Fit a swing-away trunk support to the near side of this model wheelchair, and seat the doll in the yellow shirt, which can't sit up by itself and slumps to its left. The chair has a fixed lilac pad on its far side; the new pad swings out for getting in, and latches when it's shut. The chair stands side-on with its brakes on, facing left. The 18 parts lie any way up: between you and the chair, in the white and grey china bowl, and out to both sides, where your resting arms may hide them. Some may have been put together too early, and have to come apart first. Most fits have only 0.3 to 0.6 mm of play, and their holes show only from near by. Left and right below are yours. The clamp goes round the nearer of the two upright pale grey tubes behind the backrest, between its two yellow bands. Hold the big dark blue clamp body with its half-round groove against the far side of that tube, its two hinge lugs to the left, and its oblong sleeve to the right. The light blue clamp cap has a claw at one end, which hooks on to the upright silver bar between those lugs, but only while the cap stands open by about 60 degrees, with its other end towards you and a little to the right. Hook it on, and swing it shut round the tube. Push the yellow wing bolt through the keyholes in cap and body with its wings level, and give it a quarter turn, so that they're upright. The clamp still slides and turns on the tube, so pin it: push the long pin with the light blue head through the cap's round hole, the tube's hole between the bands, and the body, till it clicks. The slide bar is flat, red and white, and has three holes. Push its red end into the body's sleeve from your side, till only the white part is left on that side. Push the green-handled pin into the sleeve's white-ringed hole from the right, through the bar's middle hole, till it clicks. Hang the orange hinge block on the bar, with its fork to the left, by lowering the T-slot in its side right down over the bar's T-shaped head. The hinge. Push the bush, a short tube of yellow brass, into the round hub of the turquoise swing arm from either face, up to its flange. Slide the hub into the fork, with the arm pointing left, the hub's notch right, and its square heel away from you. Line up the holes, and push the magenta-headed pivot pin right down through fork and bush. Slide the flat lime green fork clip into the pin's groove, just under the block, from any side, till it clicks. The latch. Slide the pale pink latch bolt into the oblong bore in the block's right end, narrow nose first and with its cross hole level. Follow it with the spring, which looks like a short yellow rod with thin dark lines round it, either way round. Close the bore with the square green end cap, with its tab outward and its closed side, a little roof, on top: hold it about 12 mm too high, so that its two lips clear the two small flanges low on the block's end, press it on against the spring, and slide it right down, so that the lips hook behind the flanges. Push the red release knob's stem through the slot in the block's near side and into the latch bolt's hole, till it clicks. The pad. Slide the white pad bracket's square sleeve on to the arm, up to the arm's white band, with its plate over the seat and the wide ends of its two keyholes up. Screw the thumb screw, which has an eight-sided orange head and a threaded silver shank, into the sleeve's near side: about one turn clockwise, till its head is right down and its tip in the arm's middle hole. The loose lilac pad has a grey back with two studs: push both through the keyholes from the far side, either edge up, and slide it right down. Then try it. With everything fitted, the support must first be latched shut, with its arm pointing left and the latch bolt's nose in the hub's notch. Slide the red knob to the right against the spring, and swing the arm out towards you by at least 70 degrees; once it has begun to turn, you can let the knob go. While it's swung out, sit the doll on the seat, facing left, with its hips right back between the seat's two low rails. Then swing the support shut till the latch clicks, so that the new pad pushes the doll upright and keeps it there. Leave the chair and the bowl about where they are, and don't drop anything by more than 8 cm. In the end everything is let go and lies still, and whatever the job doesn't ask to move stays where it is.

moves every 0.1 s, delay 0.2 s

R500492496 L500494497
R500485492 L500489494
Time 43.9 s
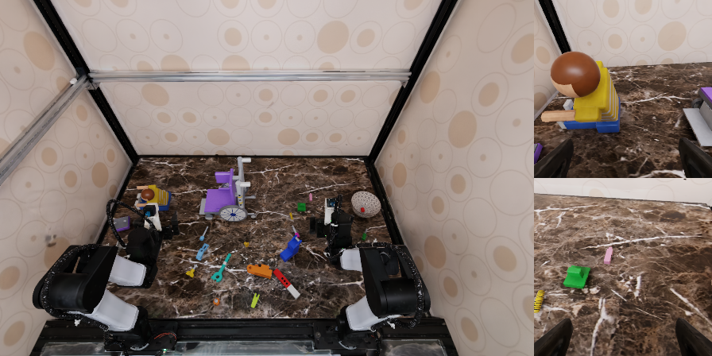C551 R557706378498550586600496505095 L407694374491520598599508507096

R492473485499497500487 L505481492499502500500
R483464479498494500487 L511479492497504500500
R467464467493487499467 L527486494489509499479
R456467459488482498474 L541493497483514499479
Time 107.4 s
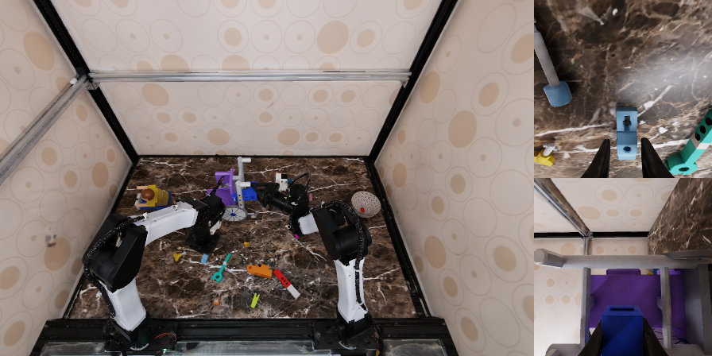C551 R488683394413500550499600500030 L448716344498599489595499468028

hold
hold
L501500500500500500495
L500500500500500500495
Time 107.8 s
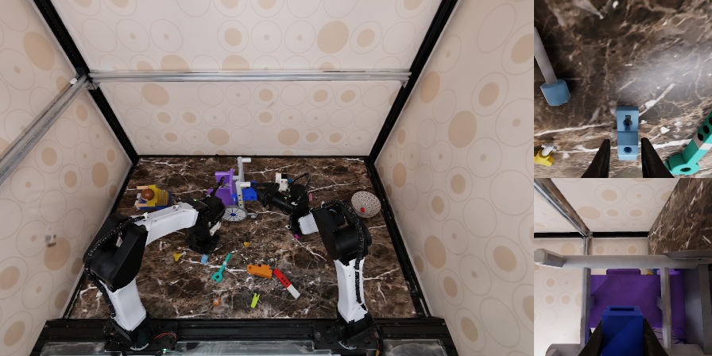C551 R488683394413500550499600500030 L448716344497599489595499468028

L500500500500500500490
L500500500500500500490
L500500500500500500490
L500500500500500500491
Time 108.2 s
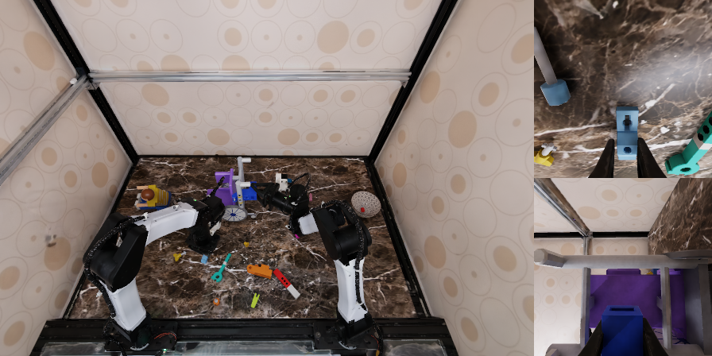C551 R488683394413500550499600500030 L448716344498599489595499468018

L500500500500500500495
L500500500500500500495
L500500500500500500495
L500500500500500500505
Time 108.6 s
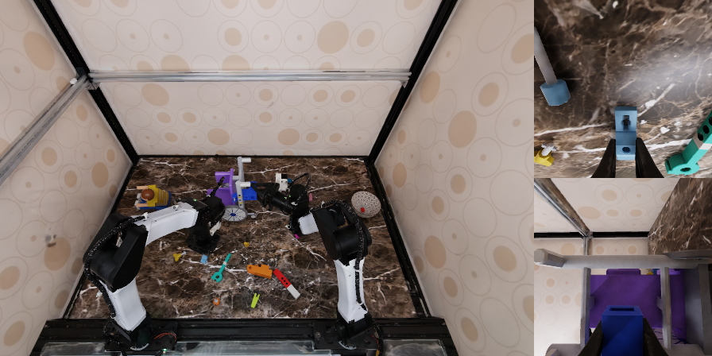C551 R488683394413500550499600500030 L448716344498599489595499468017

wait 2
L501487502502502499500
L503475503503504498500
L510477512512514495500
L519480524522524490500
L527486533532534488500
L532492538538540488500
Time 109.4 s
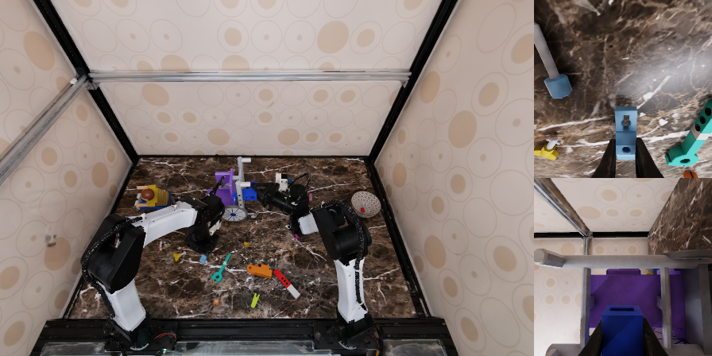C551 R488683394413500550499600500030 L449713345500600493592497460017

L535489543543542490500
L538482547548543491500
L541470549553542492500
L542465548555541493500
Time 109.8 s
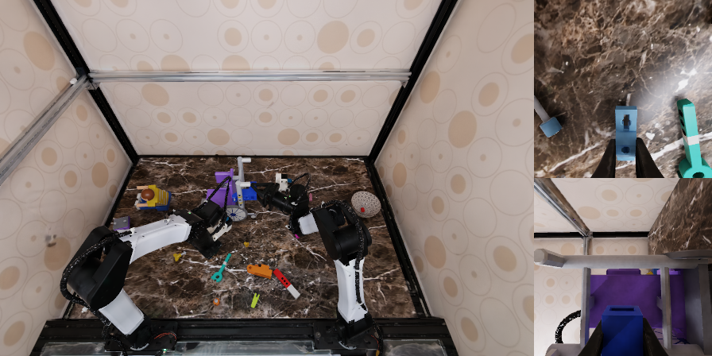C551 R488683394413500550499600500030 L455715348513597519569505428017

L541457543557538495500
L540449539558537495500
L539437534561535495500
L539426532563534494500
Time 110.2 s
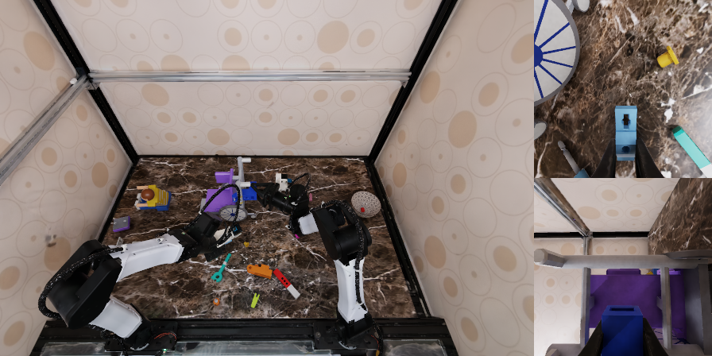C551 R488683394413500550499600500030 L463713353528585545540532414017

L539418528564533492500
L539413524565534491500
L538417521562535491500
L534425519559536492500
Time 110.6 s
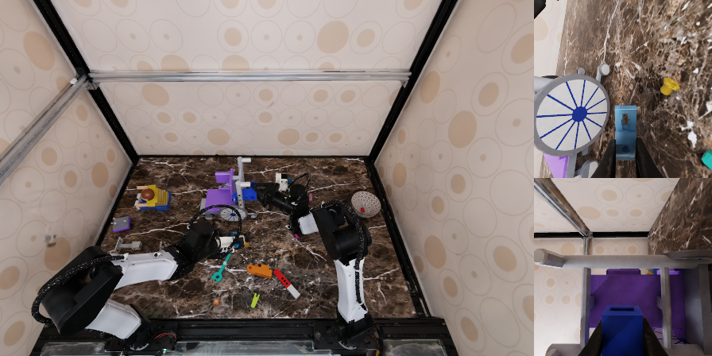C551 R488683394413500550499600500030 L471703359552553567509574433017

L525436515555534493500
L519441508552532494500
L511445509545527494500
L504447513540522494500
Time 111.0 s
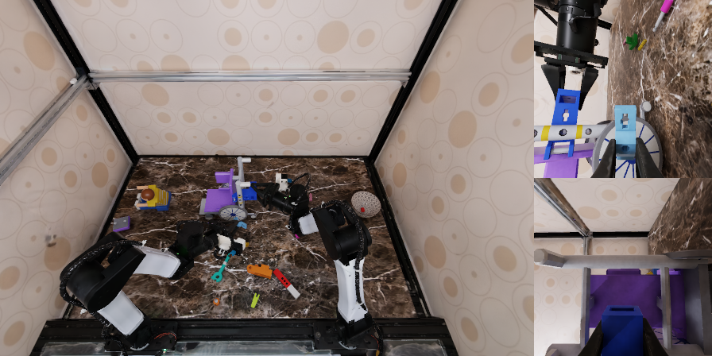C551 R488683394413500550499600500030 L477696365574526562495594466017

L499452516531515493500
L497461515522510494500
L500469507516507495500
L502474503512505496500
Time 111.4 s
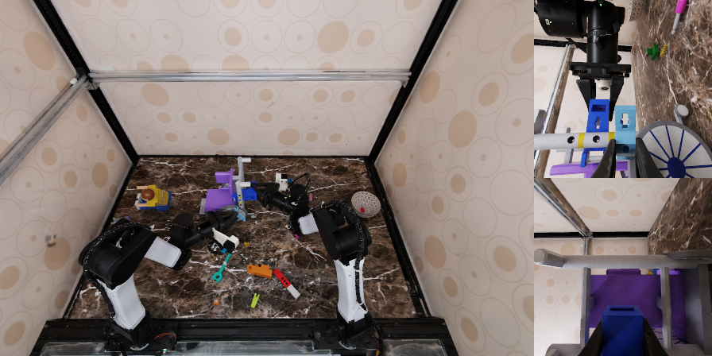C551 R488683394413500550499600500030 L476689370583510554495599490017

L502478501510503497500
L501480502509502497500
L500480503509501497500
L500480504509501497500
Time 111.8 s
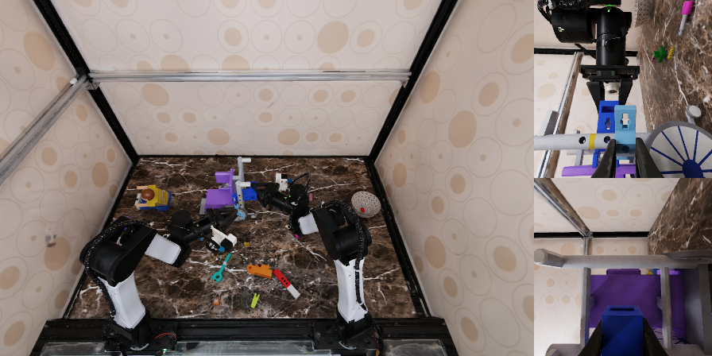C551 R488683394413500550499600500030 L476688370585507552496600493017

L500482504508500497500
L500486503505500498500
L500492501503500499500
L500496500
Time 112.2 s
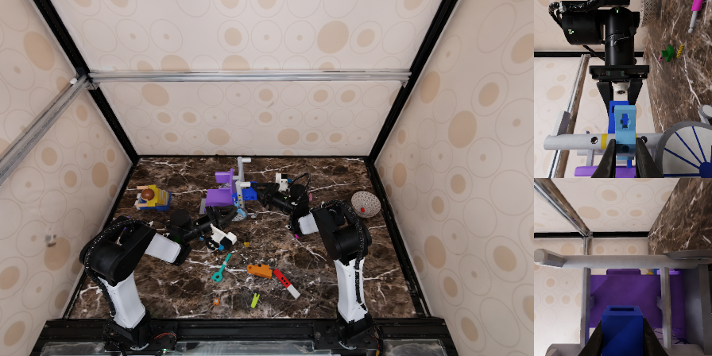C551 R488683394413500550499600500030 L476684371586502551498600500017

L499497500
hold
hold
hold
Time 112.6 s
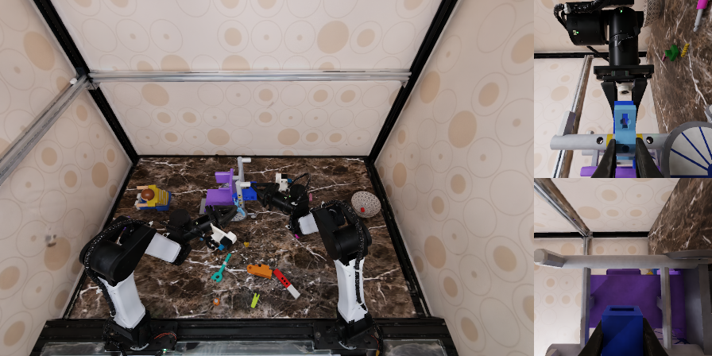C551 R488683394413500550499600500030 L476683371586501551498600501017

hold
L500499502500502500500
L499498503499504500500
L499499505499504500500
L499502504498503500500
L500506501497502501500
L500508501497501501500
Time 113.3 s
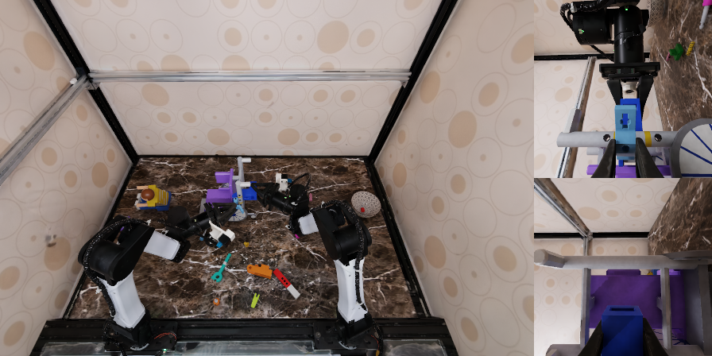C551 R488683394413500550499600500030 L476681372588499548499600503017

L500508501496500501500
L500508501497500501500
L500508501497500501500
L500507501
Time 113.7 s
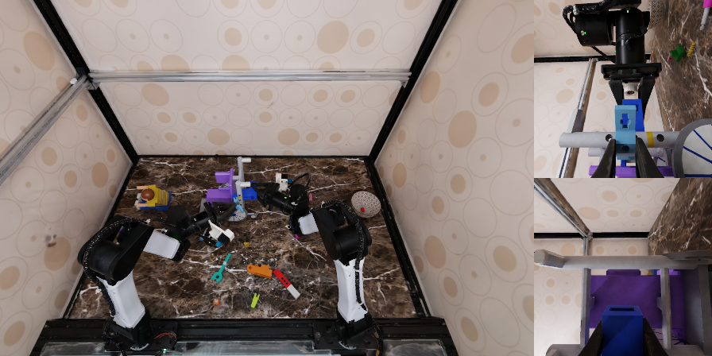C551 R488683394413500550499600500030 L475681372588500548499600503017

L500506501
L500506501
L500505501
L500504501
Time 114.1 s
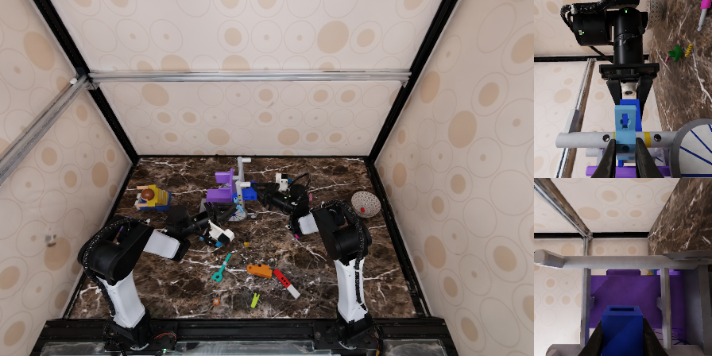C551 R488683394413500550499600500030 L475682372588501548499600502017

L500502500
hold
hold
hold
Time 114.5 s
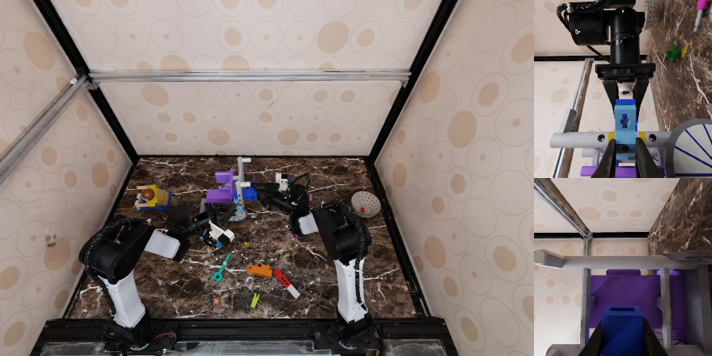C551 R488683394413500550499600500030 L475683373588502548498600500018

L501500500
L503501500499500500500
L502501500
L502500499
hold
L502500499
L502499499
L502499499
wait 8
L500497500
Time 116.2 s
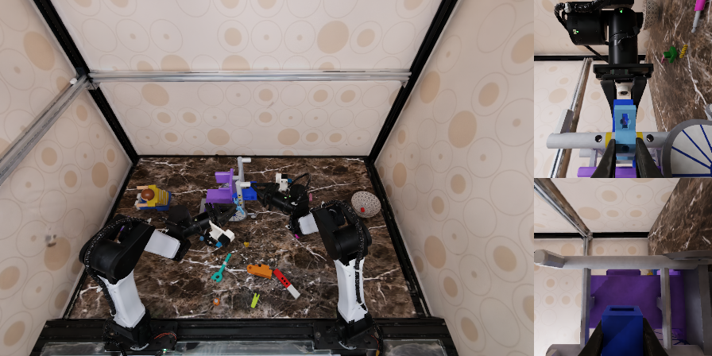C551 R488683394413500550499600500030 L476683372588502547498600499018

L500497500
L500497500
L500497500
L500497500
L500498500
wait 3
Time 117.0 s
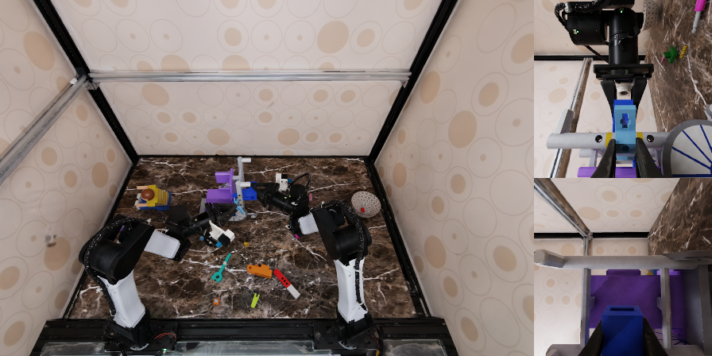C551 R488683394413500550499600500030 L476683372588502547498600499018

L498498502
L496498504500499499500
L496498504
L497499503
L497500503
L496500504
L496500504
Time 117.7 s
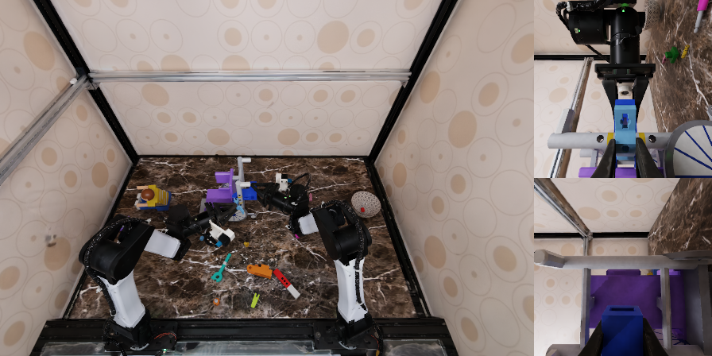C551 R488683394413500550499600500030 L476683373588502548498600499018

L496500505
L496500504
L496500504
L496500504
L496500504
L496500504
L497501504
L497501504
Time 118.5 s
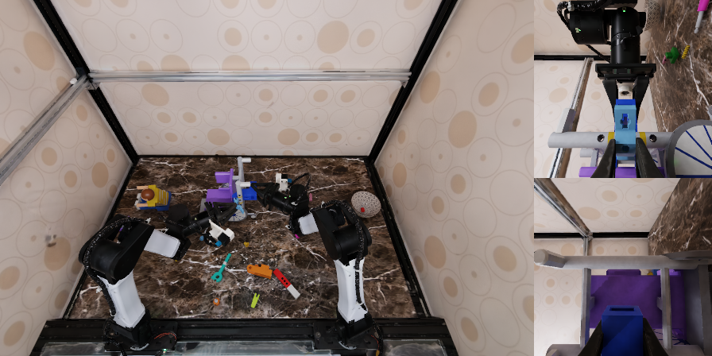C551 R488683394413499550499600500030 L476683373588502547499600499018

L497501504
L497501504
L497501503
L498501503
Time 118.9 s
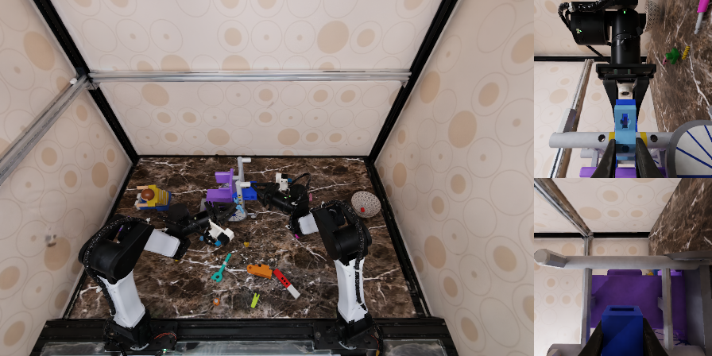C551 R488682394413499550499600500030 L475682373589502546499600499018

L498501502
L502501498
L503501497
L503501497
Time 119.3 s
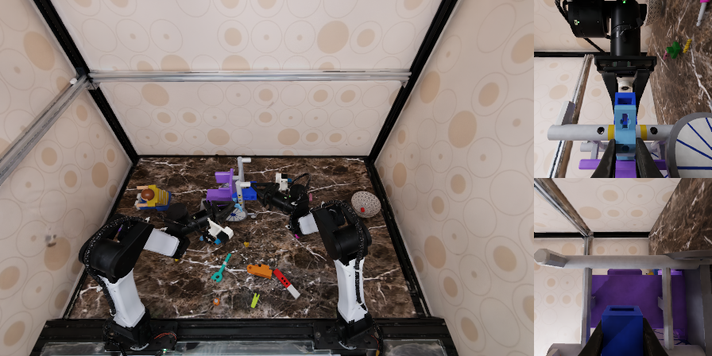C551 R488682394413499550499600500030 L474683375587502549499600499018

L503501496
L503501497
L503501497
L502501497
L501500498
L501500498
L501501498
L501500498
L501500498
L501500498
L500500501
L499500503
L497500505
L496500507501499500500
L497499507
L496497508501498500500
R500498500 L495497507
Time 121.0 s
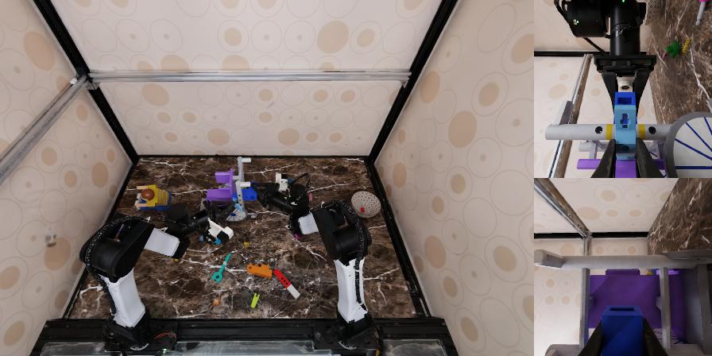C551 R488683394413500550500600499030 L474683375587502549499600499018

R500498500 L495497507
R500498500 L498497504501500500500
R500498500 L500498502501501500500
R500498500 L500498501
R500498500 L500498501
R500498500 L500498501
R500498500 L500498501
R500498500 L500498501
R500498500 L500498501
L500498501
L500498501
L500498501
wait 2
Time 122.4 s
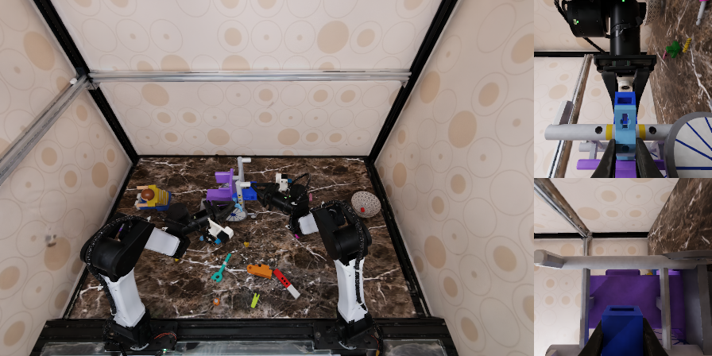C551 R488683394413500550500600500030 L474683375587501549499600499018

hold
L500499502500496500500
L500500502500492499500
L500500503500488499500
L498500504500484499500
L498500503500483499500
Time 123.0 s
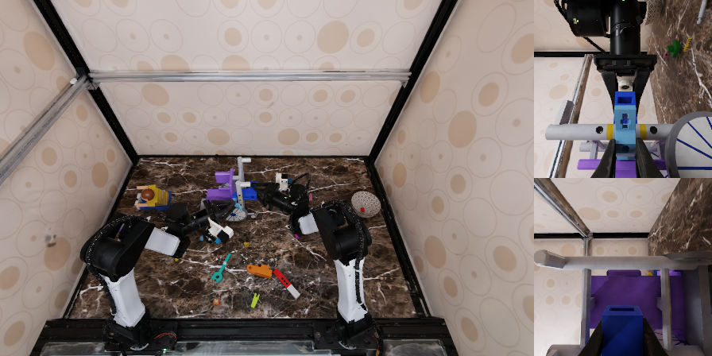C551 R488683394414499551499600500030 L474683376586501551499600500018

R499500498 L498500502500483499500
R499500497 L497500501499483499500
R499500497 L497500501499483499500
R499500497 L497500501499483500500
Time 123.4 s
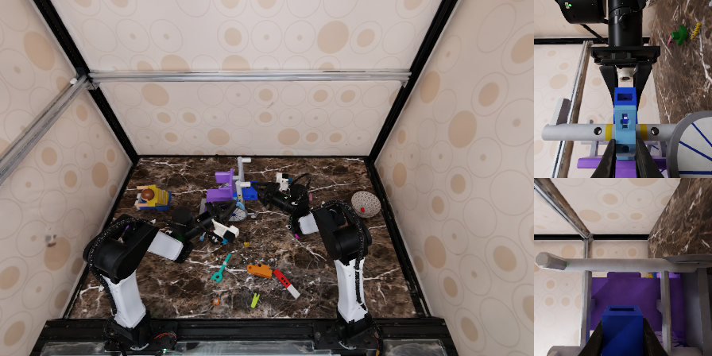C551 R488683395414499551500600500030 L475683376579500562499600501018

R499500497 L497500500499483500500
R499501497 L496501500499484500500
R499501497 L496501500499484499500
R499500498 L495501500499484499500
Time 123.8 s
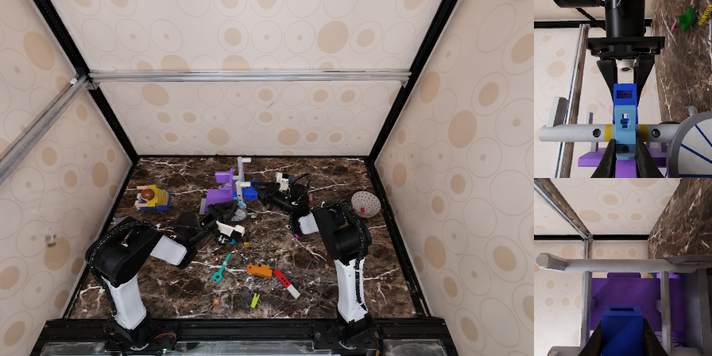C551 R489683395414499552500600500030 L476683377571500571499600501018

R499501498 L496500500499484499500
R499501498 L495500500499484499500
R499500498 L495501500499484499500
R499501498 L495501500499484499500
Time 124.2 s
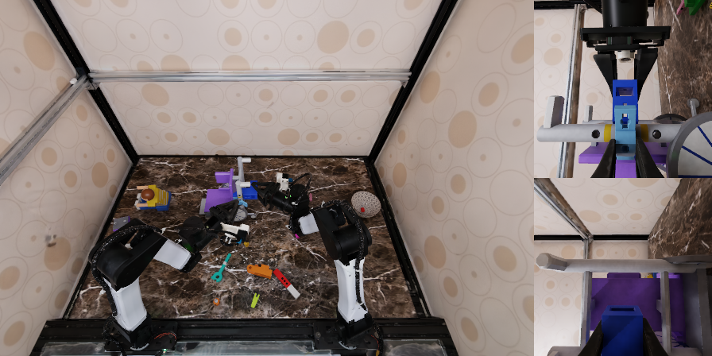C551 R489683395414499552500600500030 L477683377559500580499600501018

R499500498 L495501501499483499500
L496501502499483499500
L496501503499483499500
L495501503499484499500
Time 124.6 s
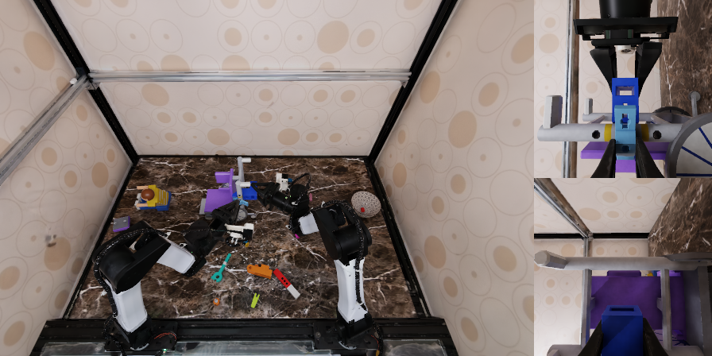C551 R488683394413499550499600500030 L477683377548500588499600501017

L495501503500484499500
L495501503500484499500
L496501503500484499500
L495501503500483499500
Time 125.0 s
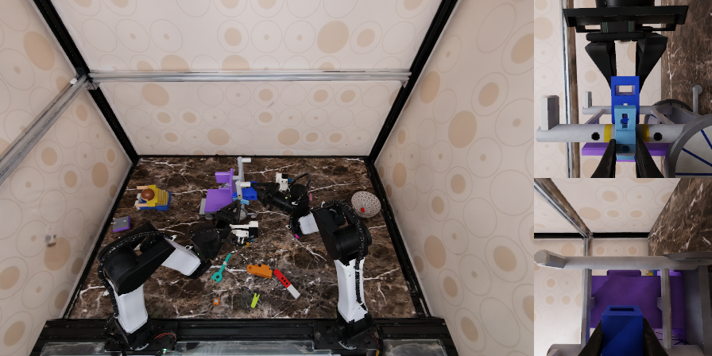C551 R488683394413499550499600500030 L478683377538500592499600501017

L495501503500484500500
L495501503500484500500
L495501503500484500500
L495501503499484499500
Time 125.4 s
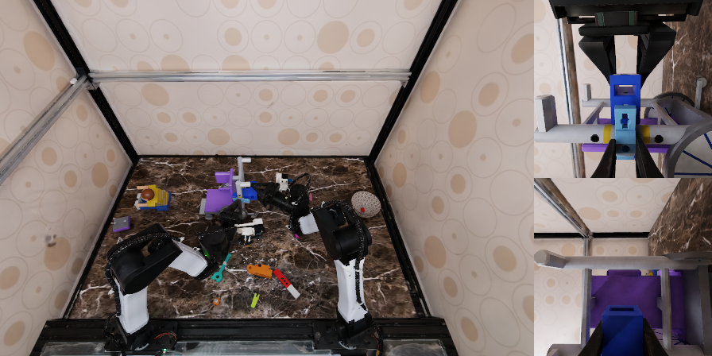C551 R488683394413499550499600500030 L478683378524499597499600501017

L495501504499484500500
L495501503500484500500
L496501503500484499500
L496501502500489500500
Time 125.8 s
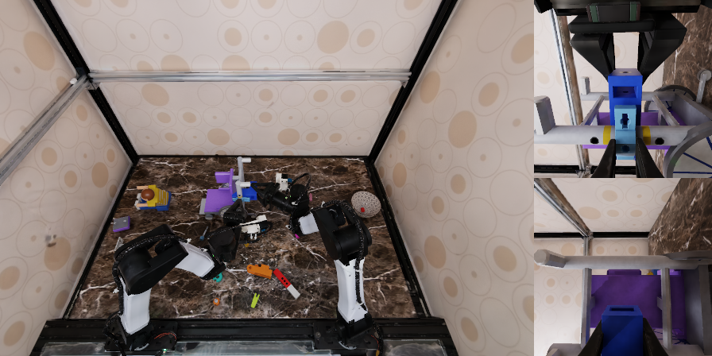C551 R488682394413499550499600500030 L479683379511499599499600501017

R501501501 L496500502500493500500
R501501502 L496500502500496500500
R501501502 L496500502500497500500
R501501502 L496500502
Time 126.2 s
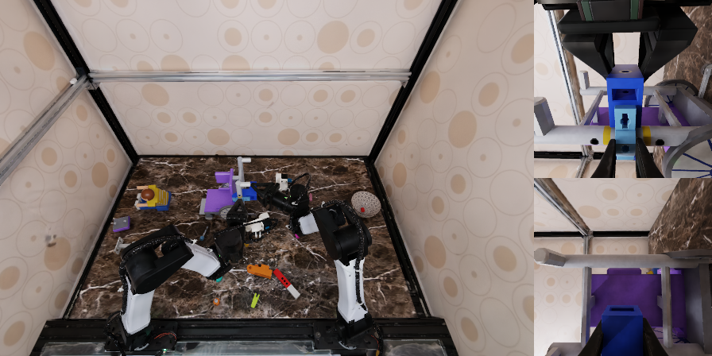C551 R488682394413499549499600500030 L479683379504499600499600501017

R501501502 L496500502
R501501502 L497500502
R501501502 L497500502
R501501502 L497500501
L497500502
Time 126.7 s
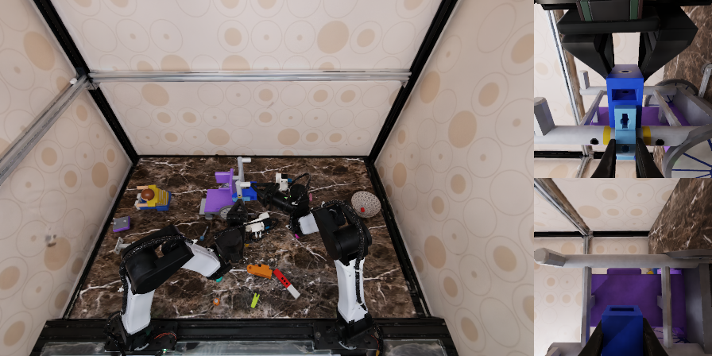C551 R488682394413499549499600500030 L479683379503499600498600501017

L499500501
L500499500500500500500
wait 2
L499499500500500500514
L499499500500500500508
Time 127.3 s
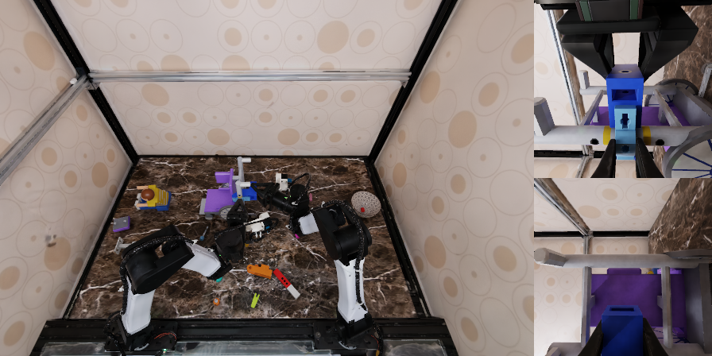C551 R488682394413499549499600500030 L479683379503499600498600501017

hold
L497502499
L497502499
L498502499
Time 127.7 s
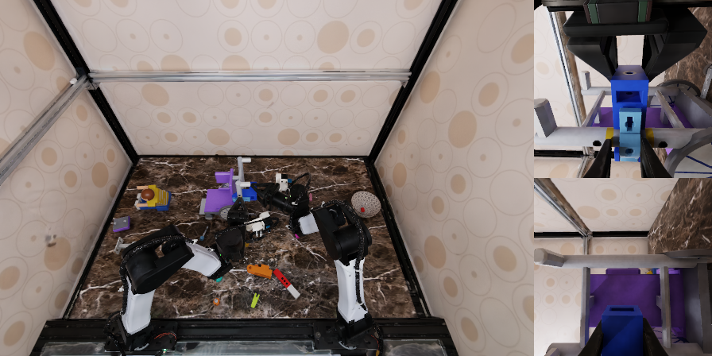C551 R488683394413500549500600499030 L479682379503498600499600502026

L497502499
L498502499
L498502499
hold
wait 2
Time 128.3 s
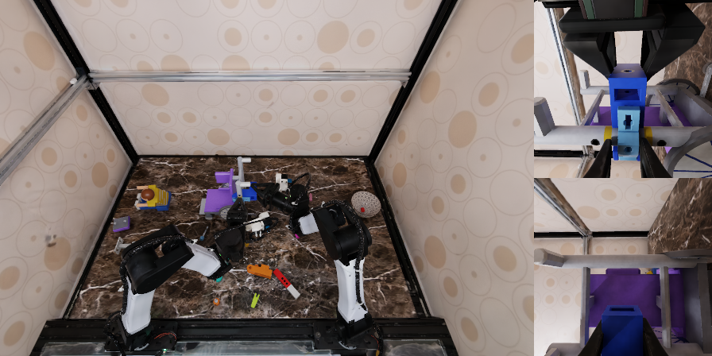C551 R488683394413500549500600499030 L479683379503499600498600501026

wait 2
L500499485
L499499472
L478495483495504498506
L460488501492507497506
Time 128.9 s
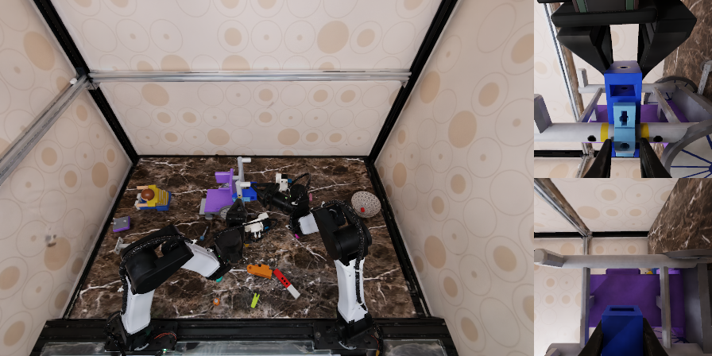C551 R488683394413500549500600499030 L478684377503500600497600501026

L435493514484510492512
L425507516477512490509
L432533496468517486506
L442551478461519482500
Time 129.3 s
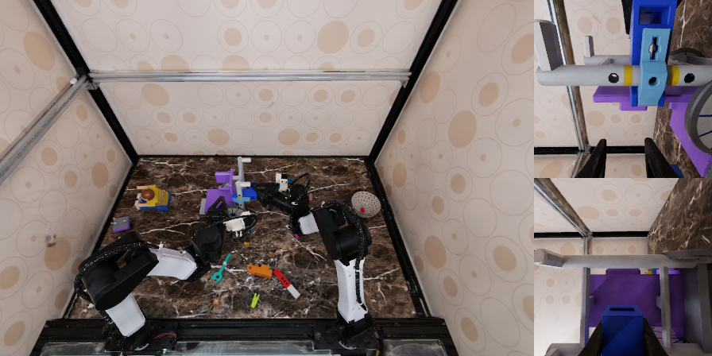C551 R488683394413500549500600499030 L455676378505506600505600493039

L455566458456519477500
L462572446453517474500
L472576434451514470500
L478576426449511468500
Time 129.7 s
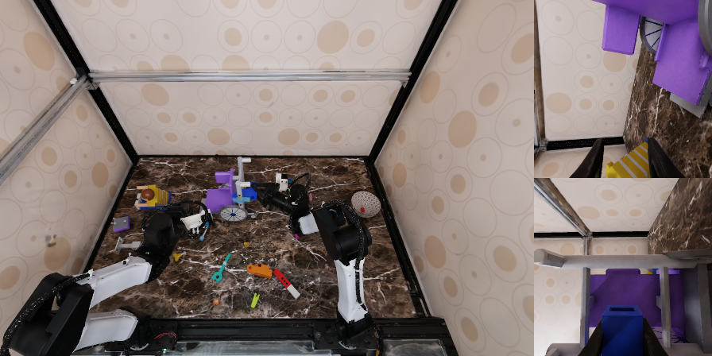C551 R488683394413500549500600499030 L430685372517533593523590464040

L487569421449509465500
L493561420450507464500
L498548424454508463500
L501534431459509463500
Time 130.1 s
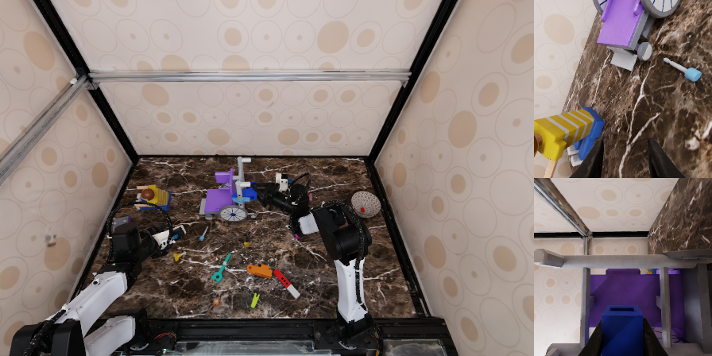C551 R488683394413500550500600499030 L415702353530561573546557432040

L501514448470511463500
L501502459479513464500
L503493470491512465500
L503485480500510467500
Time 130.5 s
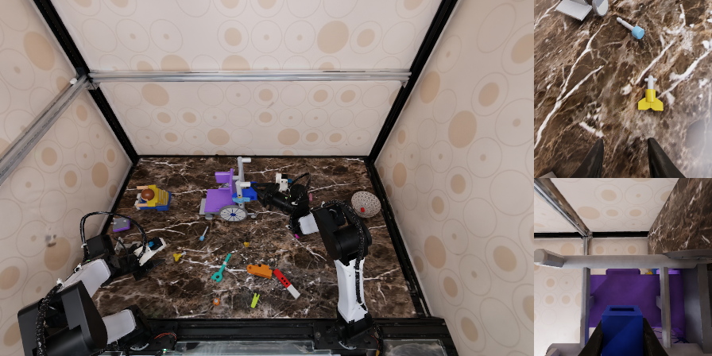C551 R488683394413500550500600499030 L408712339549571551559516421040

L516488490507509474500
L525491499510509481500
L529493503509507488500
L526496504505504490500
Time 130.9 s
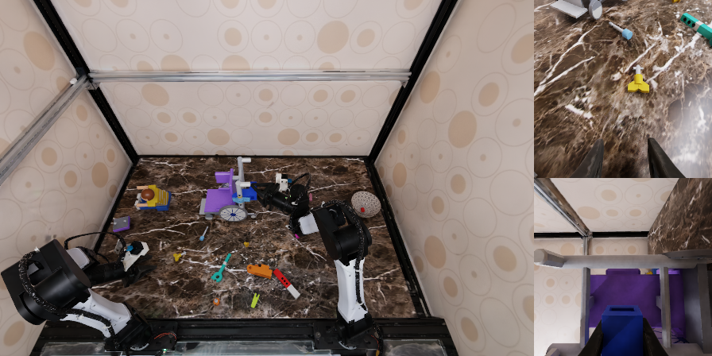C551 R488683394413500550500600499030 L404713335567558546556500417040

L519497502502502491500
L513496501500500492500
L510495499498500492500
L511495497497500491500
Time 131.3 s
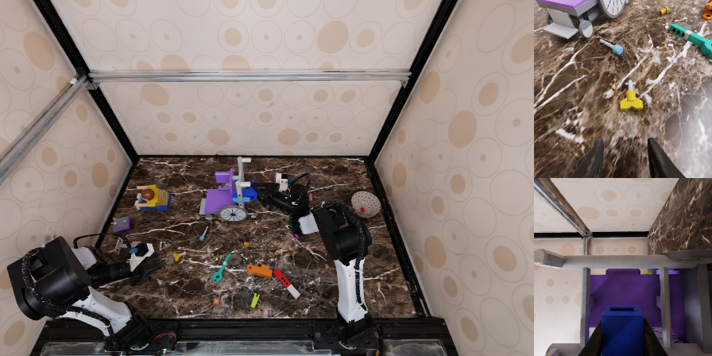C551 R488683394413500550500600499030 L409713337571553547552507415040

L511495496496500491500
L511495495496500491500
L510496495496500492500
L508497495497500494500
